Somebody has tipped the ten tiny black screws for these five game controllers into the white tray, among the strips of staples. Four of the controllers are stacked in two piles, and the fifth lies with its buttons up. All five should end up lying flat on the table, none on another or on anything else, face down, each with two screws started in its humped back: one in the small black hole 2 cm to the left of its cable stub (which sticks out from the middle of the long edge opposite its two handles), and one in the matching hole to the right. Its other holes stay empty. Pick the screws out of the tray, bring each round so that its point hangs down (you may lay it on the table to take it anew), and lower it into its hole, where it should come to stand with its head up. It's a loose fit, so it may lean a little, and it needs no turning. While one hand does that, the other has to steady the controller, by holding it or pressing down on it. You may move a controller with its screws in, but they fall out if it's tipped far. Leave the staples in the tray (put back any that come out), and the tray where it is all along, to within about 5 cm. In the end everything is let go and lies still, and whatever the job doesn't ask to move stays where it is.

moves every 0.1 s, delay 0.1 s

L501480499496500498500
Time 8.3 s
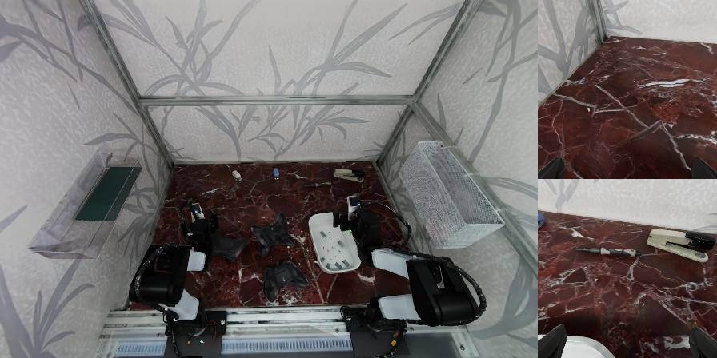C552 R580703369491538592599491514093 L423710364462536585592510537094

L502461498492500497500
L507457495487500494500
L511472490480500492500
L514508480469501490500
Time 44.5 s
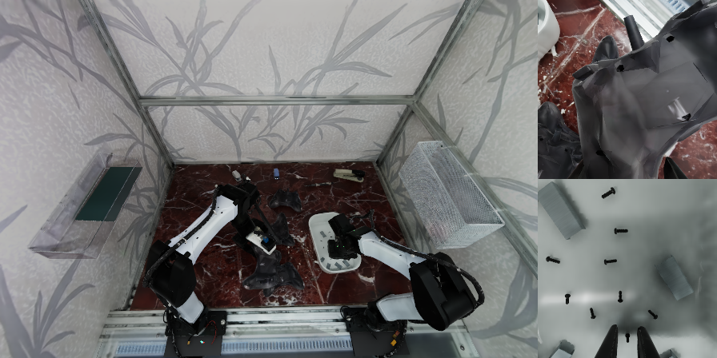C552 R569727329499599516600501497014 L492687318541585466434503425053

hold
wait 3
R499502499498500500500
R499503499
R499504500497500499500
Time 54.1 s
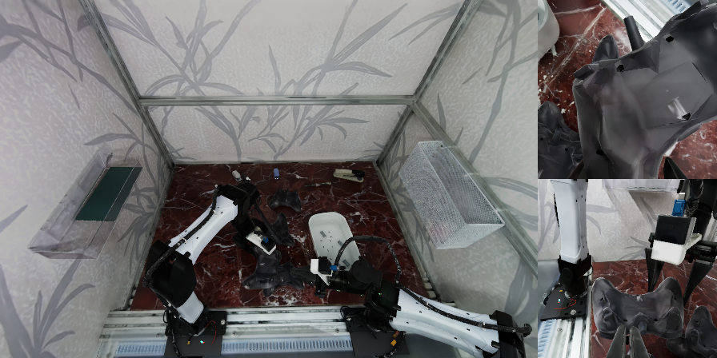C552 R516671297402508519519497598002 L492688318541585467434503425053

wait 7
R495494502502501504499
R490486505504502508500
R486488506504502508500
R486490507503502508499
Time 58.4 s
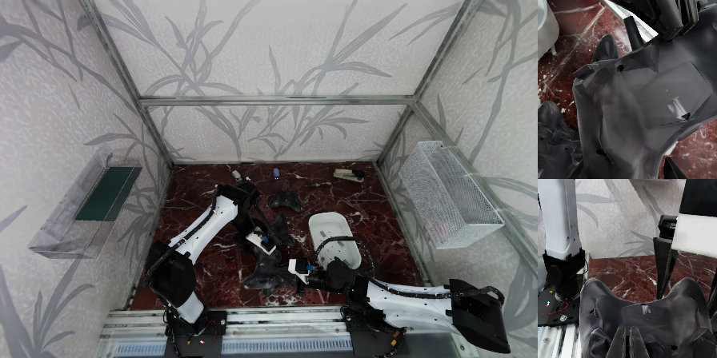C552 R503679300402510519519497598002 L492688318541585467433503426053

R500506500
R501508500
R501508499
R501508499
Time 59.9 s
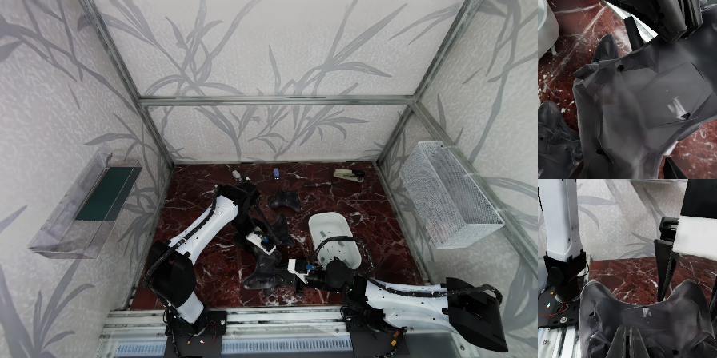C552 R502679300402509518518497598002 L492688318541585467433503426053

R501507499499500497500
R501507500499501497499
R501507500499501497500
R501507500499500497499
R501506500
R501506499
R501505499
R500504500
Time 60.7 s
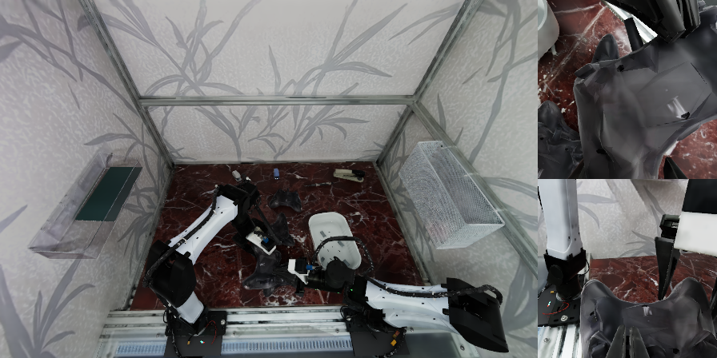C552 R503680299402510518518497598002 L492688318541585467433503426053

R500504500
R500504500
R500503500
hold
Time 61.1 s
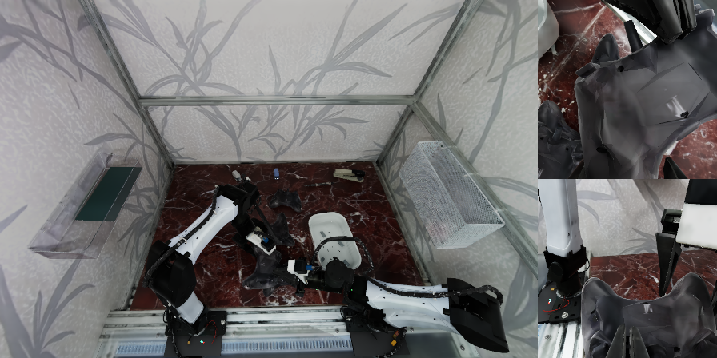C552 R503681299402512518518498598002 L492688318541585467433503426053

R499498500
R499497500
R499497501
R500496501
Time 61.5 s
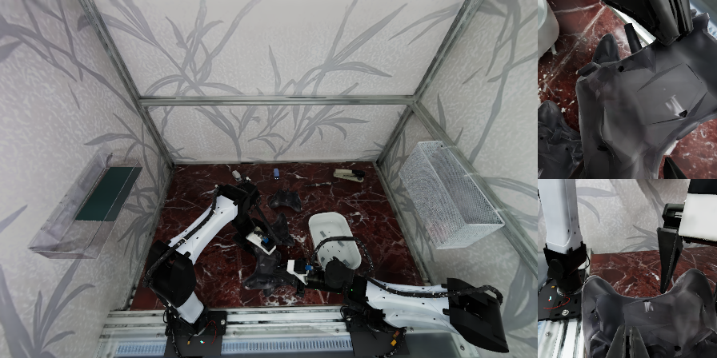C552 R503682299402513518518498598002 L492688318541585467433503426053

R499496500
R499495500
R500495500
R505488500
R509482499
R510481498
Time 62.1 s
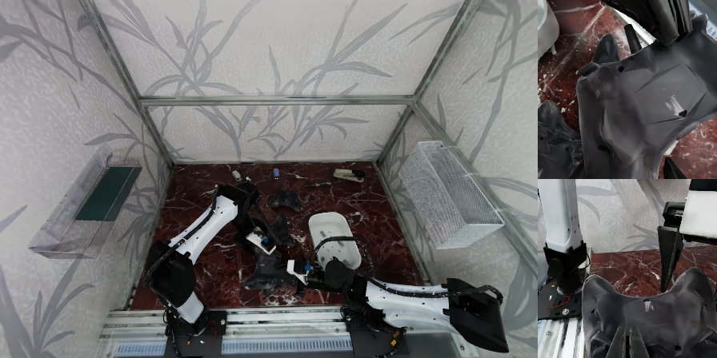C552 R503682299403514518518498598002 L492688318541585467434503425053

R511482499500500502500 L498500501498500499490
R511484499 L496502502498500499490
R511486499 L494503503498501499490
R511489498499499501500 L491505504498501500490
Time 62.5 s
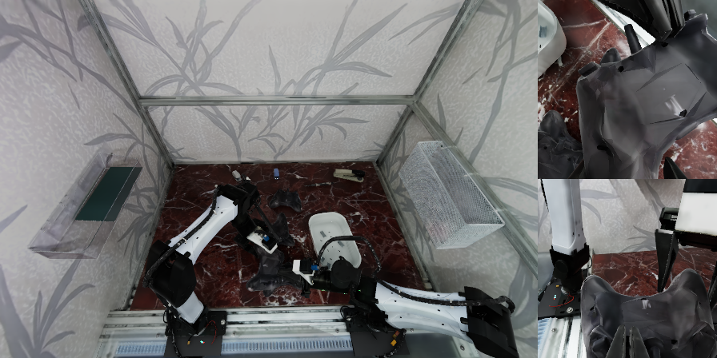C552 R507678298402513517517498598002 L494686317547580464435504424053

R510493498 L488508505498502501490
R510495498 L485509505499503502490
R510497497 L483510505499503503490
R509497496 L481511504500504505490
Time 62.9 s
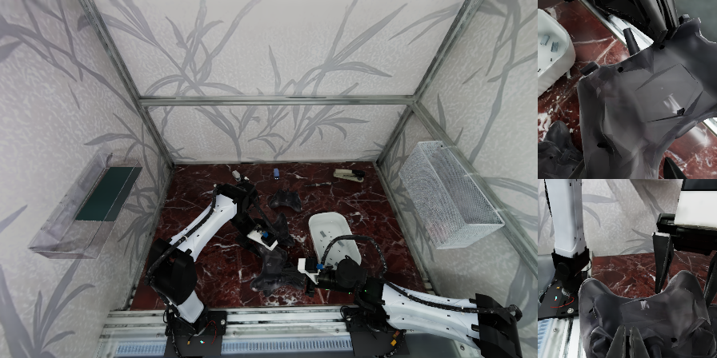C552 R510676298402512518518498598002 L496684317554574461437505422053

R507497496 L480513504502504507490
R505498497 L479515505504505509490
R503499497 L478516506505505510490
R503499498 L477516506505504510490
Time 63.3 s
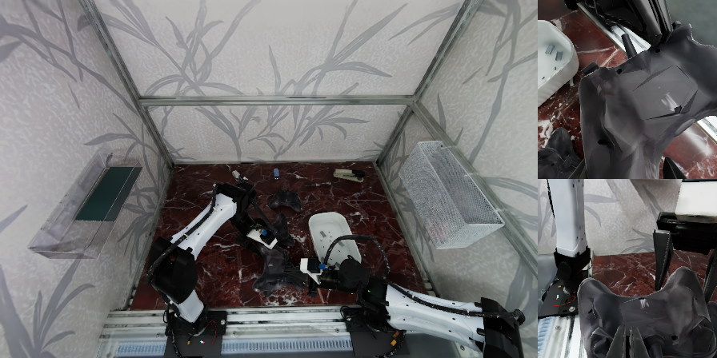C552 R511676298402513518518499598002 L497683316557571459438505422052

R503498498 L478516506505504510490
R503498498 L478516506504504510490
R503498498 L478516506505504511490
R503498498 L478517506505504511490
R503498498 L478517506505504511490
R503498498 L478517506505504511490
R503498498 L478516506505504511490
R503498498 L478517506505504511490
R503498498 L478517506505504511490
R500500500 L500500500500500500490
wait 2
R501497500
R500495500
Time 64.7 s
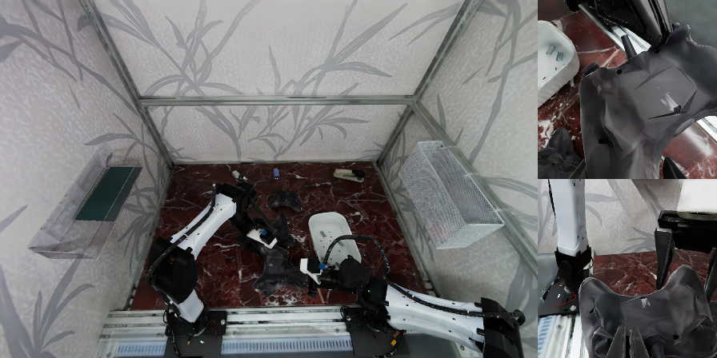C552 R511676298402513517517499599002 L497683316558570459438505422052

R500494500
R499494500501501501500
R499492500
R499493500
R499494501
R499494501
R499494501
R499494501
R499494501
R499494501
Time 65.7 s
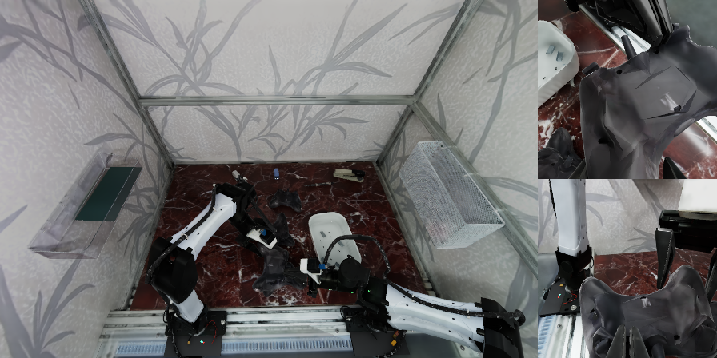C552 R511676298402513517517499599002 L497683316558570459438505422052

R499494501
R500494501
R500494501
R500494501
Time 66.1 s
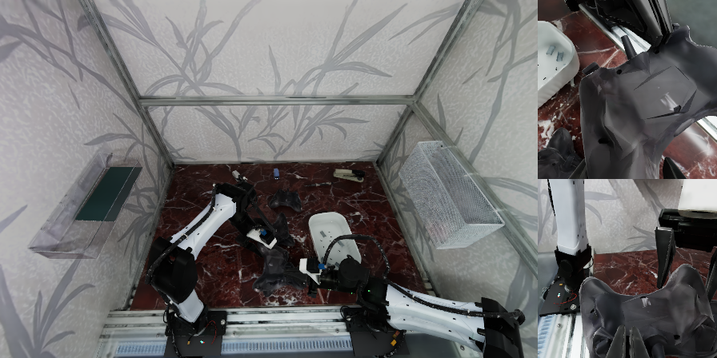C552 R511676298403514517517499598002 L497683317558570459438506422052

R500494501
R500494501
R500493501501500503500
R499491501502500503499
R499490501502500504500
R499489500502499504499
R499487501502499504499
R499486500502499505499
R498486500502499505499
R499487499502499504499
R499487499502499504500
R499487499502499504499
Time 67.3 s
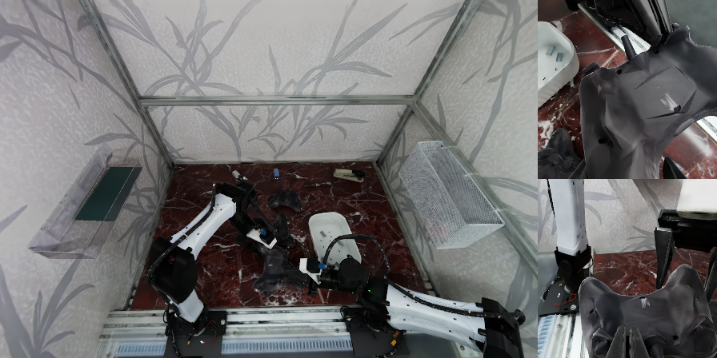C552 R511676298403514517517499598002 L497683316558570458438505422052

R498487500502499504499
R498489500502499504500
R499491499502499503500
R499494499501499503500
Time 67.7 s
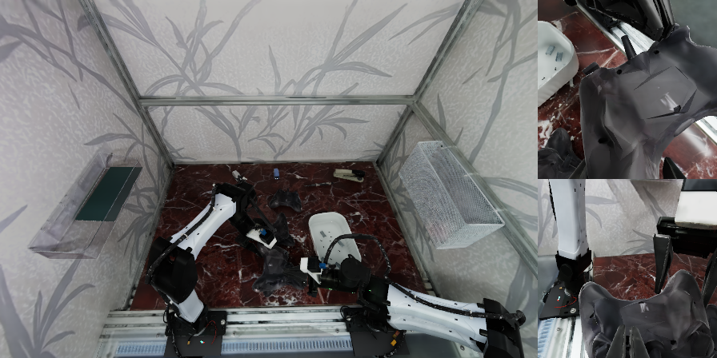C552 R511674298402512518518498598002 L497683316558570458438505422052

R499496500
R499497500
hold
hold
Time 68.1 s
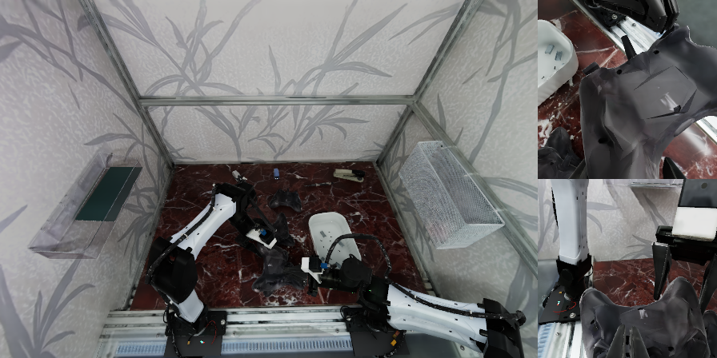C552 R510672298402509517517498598002 L497683316557570458438505422052

R500503500
R500504500
R500503500
R500503500
R501503500
R501502500
R501502500
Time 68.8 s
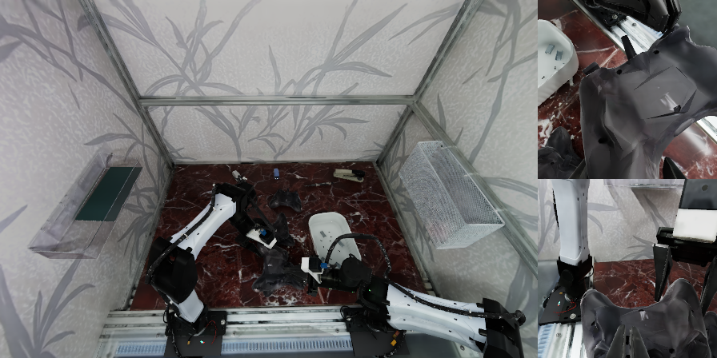C552 R510672298402509517517498599002 L497683316557571459438505422052

R500502499 L495505499498498499490
R500502499 L489509499495496498490
R501502500 L490509498495496498490
R503505501499496498500 L490506498495496497490
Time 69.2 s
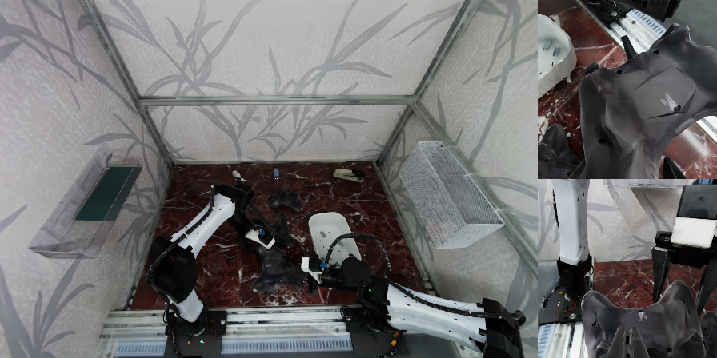C552 R510672298402509517517498599002 L495685317558570458439502420052

R504508501499492498500 L493503497496497496490
R505510500499490497499 L492503496495496495490
R502510495499490497499 L495500497496497495490
R501509492499490497500 L498498496496497494490
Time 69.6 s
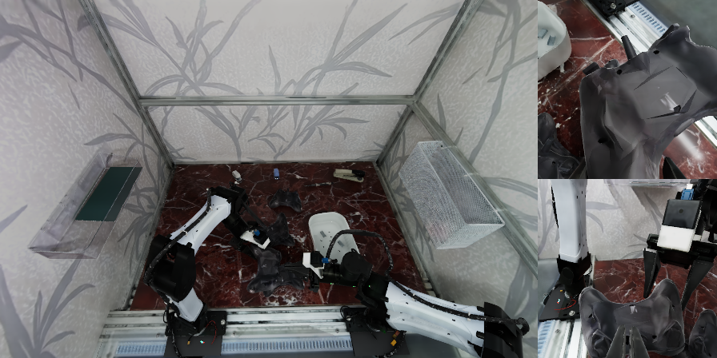C552 R512673301401510514514499599002 L491689317559569458442499418052

R502509493499490497500 L499497496496497494490
R503510496499490497499 L497499495495497494490
R503510496499490497499 L496498496495497494490
R502509495499489497500 L497498496495497494490
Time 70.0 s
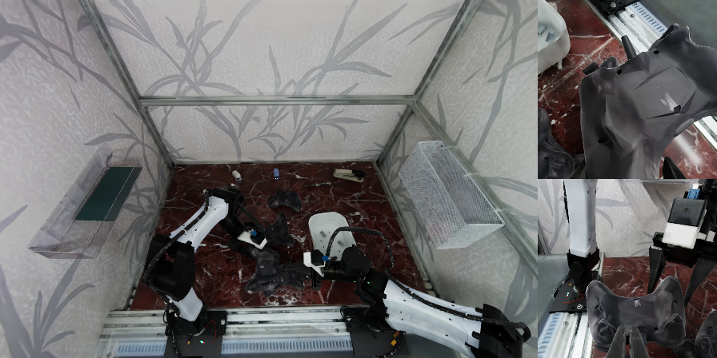C552 R513675301401511506506500600002 L489690317560568457444498417052

R501506494500491498500 L499497495495497494490
R500503494500494498499 L501496495495498495490
R499500494501496499499 L503495495496498495490
R499500496 L503494496496498495490
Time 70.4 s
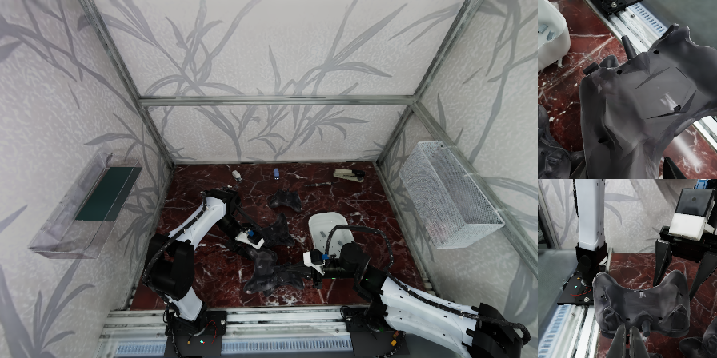C552 R513677300401513500500501600002 L488691316562566457445498417052

R499500498 L503494496496498496490
L503494496496498496490
L503495496497498497490
L502496496497499498490
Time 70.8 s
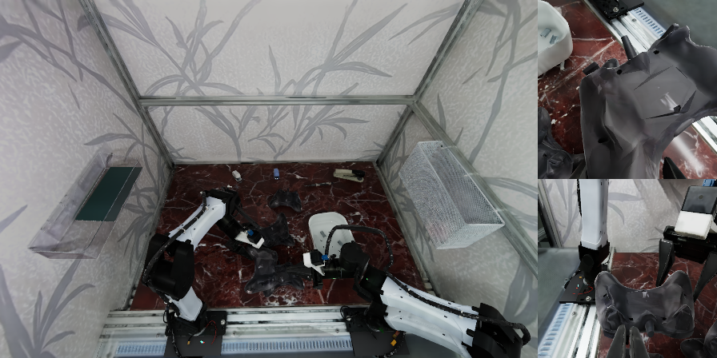C552 R513676299401513499499500600002 L488691316564564457445499416052

L500497496
L500497497
L499498498
hold
